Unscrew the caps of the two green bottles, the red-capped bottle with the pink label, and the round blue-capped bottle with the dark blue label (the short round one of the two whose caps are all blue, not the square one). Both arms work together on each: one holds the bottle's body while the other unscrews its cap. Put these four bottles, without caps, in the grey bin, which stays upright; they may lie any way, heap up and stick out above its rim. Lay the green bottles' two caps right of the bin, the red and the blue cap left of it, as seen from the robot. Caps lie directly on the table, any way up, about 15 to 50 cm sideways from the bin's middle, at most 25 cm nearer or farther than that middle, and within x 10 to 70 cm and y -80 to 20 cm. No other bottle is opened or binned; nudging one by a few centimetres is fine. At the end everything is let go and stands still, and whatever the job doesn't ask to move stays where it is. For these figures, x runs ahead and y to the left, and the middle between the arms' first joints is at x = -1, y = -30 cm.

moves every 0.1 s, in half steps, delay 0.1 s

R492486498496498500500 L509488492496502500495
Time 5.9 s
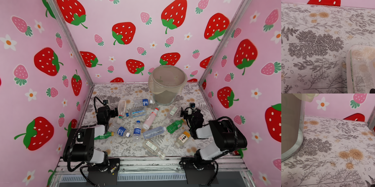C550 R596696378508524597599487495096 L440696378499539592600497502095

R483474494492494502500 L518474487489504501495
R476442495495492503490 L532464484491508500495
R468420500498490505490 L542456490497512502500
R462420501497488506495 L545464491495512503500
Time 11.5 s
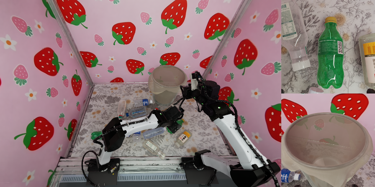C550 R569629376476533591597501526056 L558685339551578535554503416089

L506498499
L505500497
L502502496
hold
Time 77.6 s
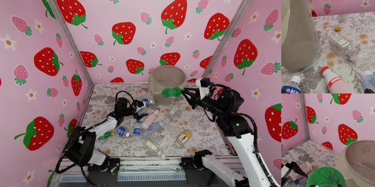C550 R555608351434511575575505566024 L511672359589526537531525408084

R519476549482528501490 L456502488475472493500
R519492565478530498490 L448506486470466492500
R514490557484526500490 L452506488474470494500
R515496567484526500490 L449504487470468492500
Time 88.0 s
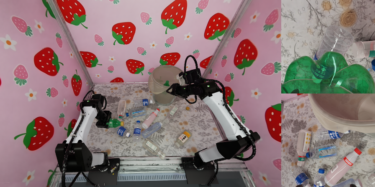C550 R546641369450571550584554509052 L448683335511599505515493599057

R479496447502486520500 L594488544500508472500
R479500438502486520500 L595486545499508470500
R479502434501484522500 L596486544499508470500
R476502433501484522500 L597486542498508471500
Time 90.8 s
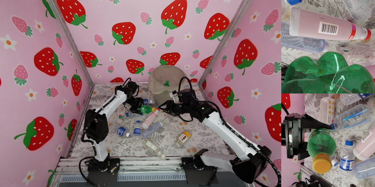C550 R531654347427559534564577502052 L506679357552585496533485593057

L510498501
R501494497 L505498502
R501492497
R501492497
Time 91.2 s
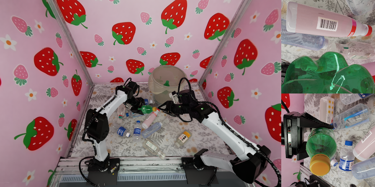C550 R531655347427559535564577503052 L508679357554584494533485593057

R501496497
hold
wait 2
R489504501
R479508503
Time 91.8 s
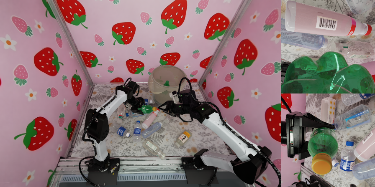C550 R531654346427558535563577504052 L508678357555584494533485593057

R462516510
R452526520
R450536529496504498500
R455538530496506498500
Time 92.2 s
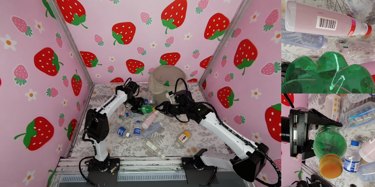C550 R525656346425558533563578506052 L508678357555584494533485593057

R469528527497508499500
R484516521500508500500
R493510516500506500500
R496508514
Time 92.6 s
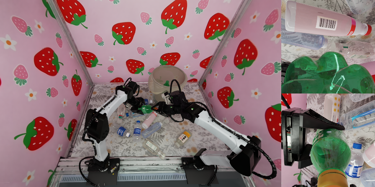C550 R520659348426558533563578505052 L508678357555584494533485593057

R497510511
R499512510
R499512510
R499510507
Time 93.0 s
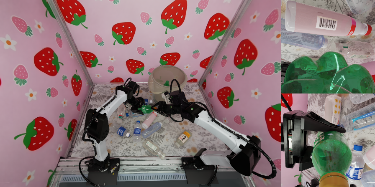C550 R520659349426558534563578505052 L508678357555584494533485593057

R500506504
R501502502500502500460
R501500502500500500460
R500500500500500500479
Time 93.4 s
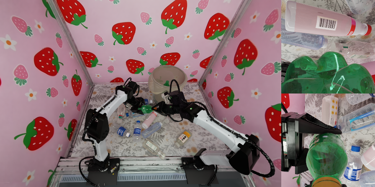C550 R520660350427559535564577503031 L508678358555584494533485593057

R498498501500498500483
R497498499501498502483
R497498499501498502483
R497498499535472485490
R497498499572444469490
R500496500602420456490
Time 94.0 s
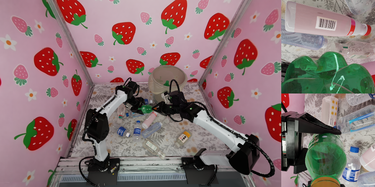C550 R520660350427559535566575511029 L508678358554584494533485593057

R499496498620406448490
R499496498627400444490
R499496498629398443490
R496494498630396442490
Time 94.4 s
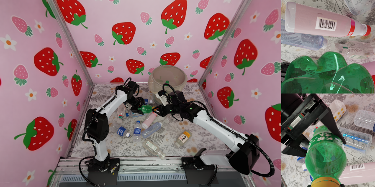C550 R521661351427559535559529575029 L508678358554584495533485593057

R496494498630396442490
R495494496631394444490
R494492494630394442490
R493492492630392442490 L506496499
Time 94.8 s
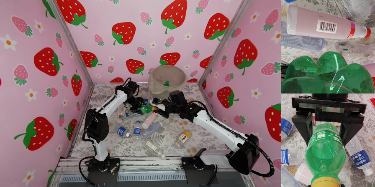C550 R521661352427559534521472594029 L507679358553585495533485593057

R493494492630392442490 L510494497
R499488487595420457490 L509494495
R508482482560448475490 L510494497
R519474478530470488490 L510494497
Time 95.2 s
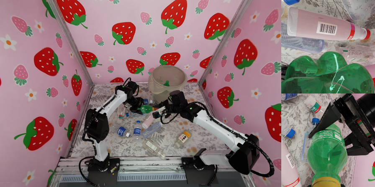C550 R521660352427559534471428563029 L506679358552585495533485593057

R530468472513482495490 L508494498
R525474472505488497490
R517478477502492499490 L493502504
R510486481499494498490 L488504507503496505500
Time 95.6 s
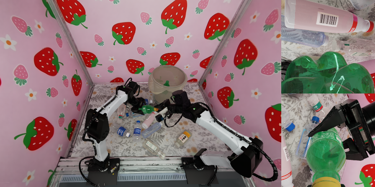C550 R523657351426558534464423553029 L509678357556583493534485593057

R506488483 L488504507501496506500
R506488483 L490504506501498506500
R507490484 L491504505503498505500
R506490485 L493504504
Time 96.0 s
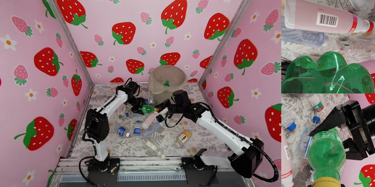C550 R524657350426559533462424552029 L509678357555583493534485593057

R504490491 L494502501
R502492496 L496502500
hold
hold
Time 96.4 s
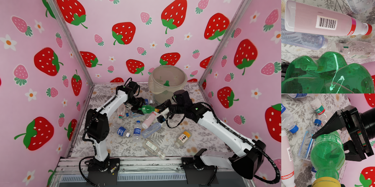C550 R524655348426559531462424553029 L508678357554584494534485593057

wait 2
R511504507496508498490
R525510511493514495490
R549520518485524490490
R568528523480534486490
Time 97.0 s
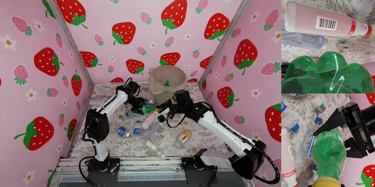C550 R526656349427560532462425555029 L508679357554584494534485593057

R581534525478540482490
R584536523476542482490
R586540522476540482490
R588540521476540482490
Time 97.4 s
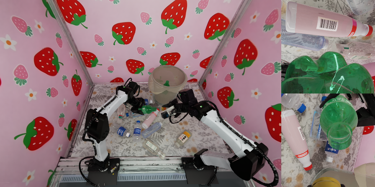C550 R538660353438568538468433567029 L508679357554584494534485593057

R587544520476540482490
R586546518476538482490
R586548518476538482490
R585552521474538483490
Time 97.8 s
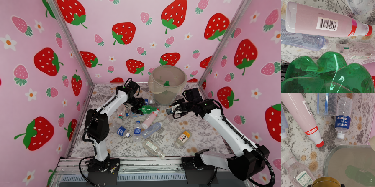C550 R552664357450576542478442578029 L508679357554584494534485593057

R585554521474538483490
R583556520472538484490
R582558518472536484490
R580558519475536484490
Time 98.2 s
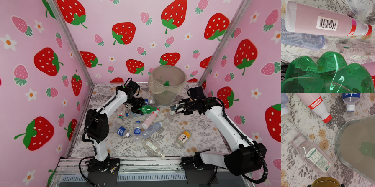C550 R566670361463583542490451587029 L508679357554584494534485593057

R582560518475534484490
R579562517475534484490
R577564518475532484490
R574566518476532486490
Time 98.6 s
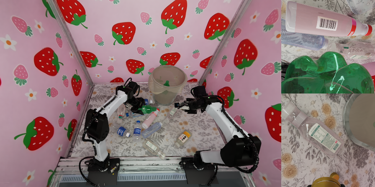C550 R580679365477590538504462592029 L508679357554584494534485593057

R574566518476530486490
R574566518478530485490
R572568521480528486490
R570568522482528485490
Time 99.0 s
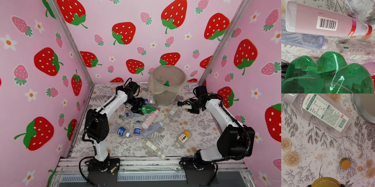C550 R590686367485594531514471595029 L508679357554584494533485593057

R570570527482526485490
R570570527484526484490
R564576528485524486490
R559580524488522486490
